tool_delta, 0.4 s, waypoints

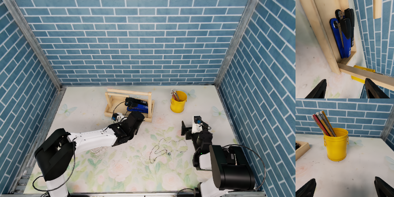R 238 775 488, -6 19 98, 100 -6 7, 93. L -60 765 509, 15 55 82, 30 -82 49, 61. Camera 884, 0 76 65, 100 0 0

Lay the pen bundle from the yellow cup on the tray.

R500500500 L431513467483500561501
